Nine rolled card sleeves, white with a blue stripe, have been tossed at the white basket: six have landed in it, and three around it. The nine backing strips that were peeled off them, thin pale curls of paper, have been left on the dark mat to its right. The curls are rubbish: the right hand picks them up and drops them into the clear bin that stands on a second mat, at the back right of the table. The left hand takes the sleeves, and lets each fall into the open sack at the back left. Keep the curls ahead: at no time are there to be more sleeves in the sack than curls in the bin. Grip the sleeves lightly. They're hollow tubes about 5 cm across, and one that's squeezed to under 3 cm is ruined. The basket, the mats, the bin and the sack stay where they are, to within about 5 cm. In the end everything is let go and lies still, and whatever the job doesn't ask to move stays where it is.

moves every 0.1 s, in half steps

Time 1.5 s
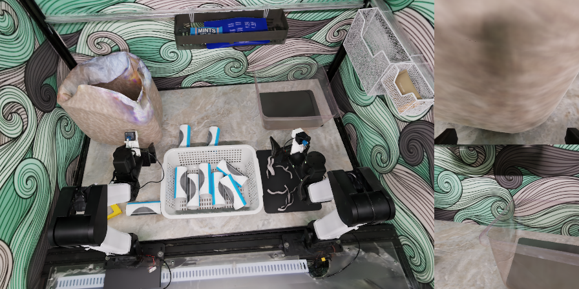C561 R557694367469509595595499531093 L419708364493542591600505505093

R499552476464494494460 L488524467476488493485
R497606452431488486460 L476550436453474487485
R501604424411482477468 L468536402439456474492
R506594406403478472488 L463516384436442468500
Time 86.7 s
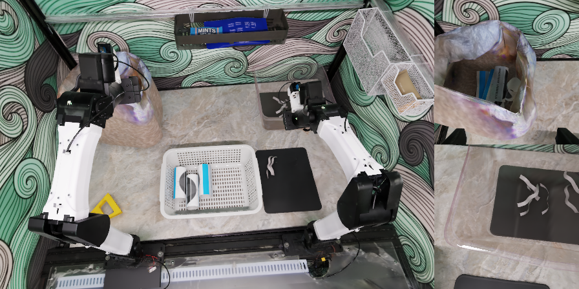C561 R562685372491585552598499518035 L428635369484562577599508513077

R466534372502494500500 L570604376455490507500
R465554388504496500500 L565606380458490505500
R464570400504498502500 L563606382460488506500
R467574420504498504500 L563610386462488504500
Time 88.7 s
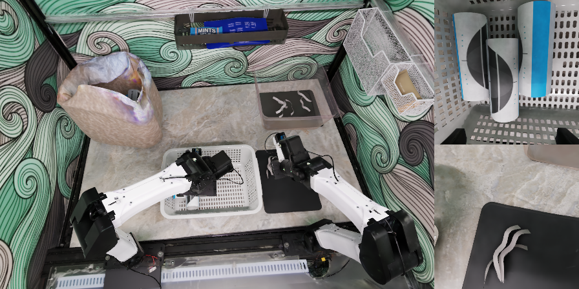C561 R552709341488588546597500526035 L477698315486597520599513505077

L477520483493498514500
L477518485493498514500
L483510489495498510500
L488504493498500506500
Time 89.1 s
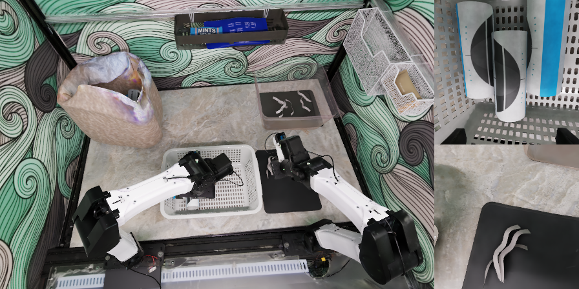C561 R552709341488588546597500526035 L475700313482597517598517506077

L492500496
L494500498
hold
hold
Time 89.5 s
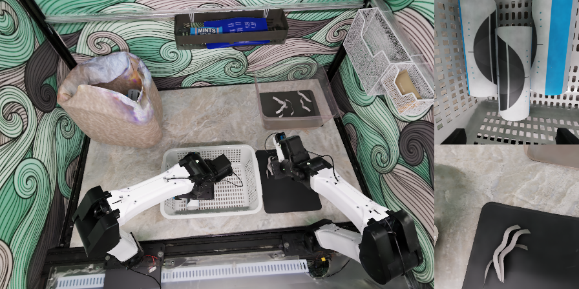C561 R552709341488588546597500526035 L475700312480597516598519506077

L500496504
L500496504
L500496502
L502496502
L502496502
L502496502
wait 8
R491510511506500502492 L513522511504500494500
R485522523514500505492 L525544520509498489500
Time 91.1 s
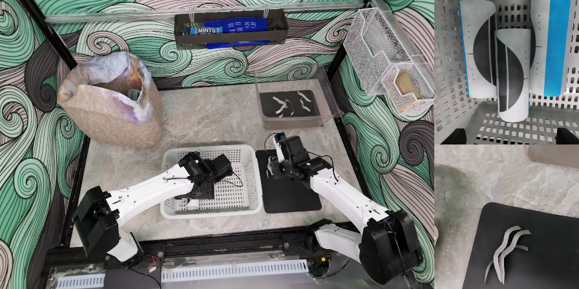C561 R552710341487587547597500526029 L475701313482597518598518506077

R485550523512498505500 L519580517509498490500
R487572523510498505500 L509604513506498492500
R493572516504500502500 L498602506502498498500
R495560512504500502500 L494590504500498500500
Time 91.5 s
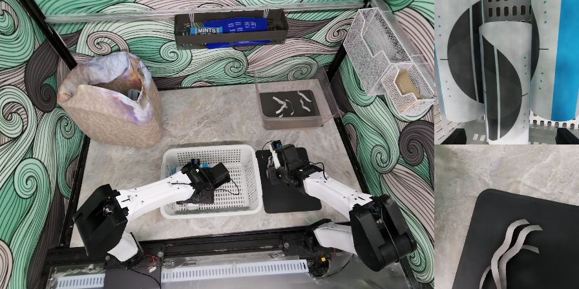C561 R552721341487588546596500527027 L474712313483597519599516506077

R495538512504500502500 L494568504498500502500
R496530508502500502500 L492556502
R498522506 L488546499496498504500
R500518502500500500500 L482544495494498508500
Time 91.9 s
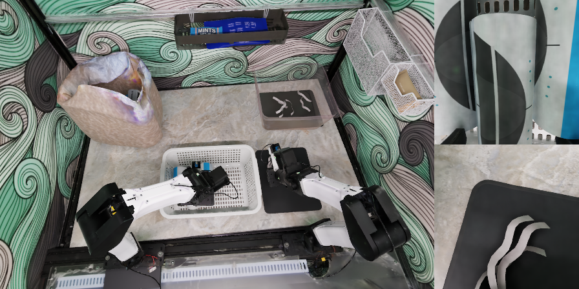C561 R551727341487587547596500527027 L475718313485597521599514505077

R500512500 L480538493493496510500
R500510498 L480534493491496510500
R502510496 L482526493494496508493
R502512496 L482524495494496508493
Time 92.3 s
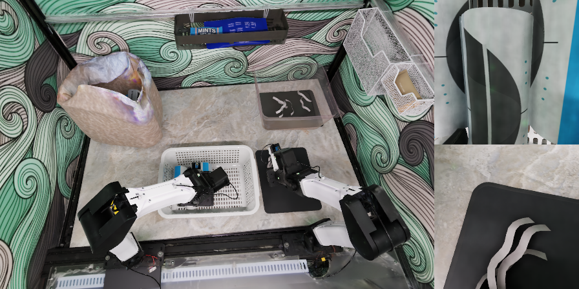C561 R551727341486587548596500527027 L475720313484597520599515505073

R502512496494500498482 L480524493494496508476
R502512496494500498482 L482524493494498508480
R504512494494500498482 L484520493494498506478
R506512492494502496492 L494510498498500504488
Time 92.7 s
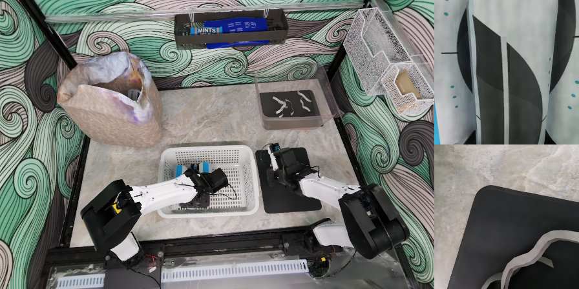C561 R550727342485586549596501527004 L472723312480596518598519506045

R509512490492502496500 L496500498498500502493
R509514490492502496500 L492498494496500504500
R509514489492502494500 L487480489496500506500
R511514487490502493497 L479462485493500510500
